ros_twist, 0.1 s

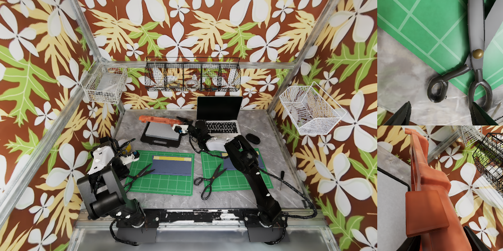R 502 135 150, 60 80 0, 50 -37 78, 49. L 218 419 69, 3 1 -100, -78 -62 -3, 70. Camera -115 68 878, 63 -1 -78, 0 -100 1

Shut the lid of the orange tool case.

right_twist: {linear: {x: -0.065, y: 0.030, z: -0.112}, angular: {x: -0.66, y: -0.68, z: 0.13}}
right_gripper: {position: 0.048}
left_twist: {linear: {x: 0.174, y: 0.033, z: 0.035}, angular: {x: -0.29, y: -0.67, z: 0.82}}
left_gripper: {position: 0.069}
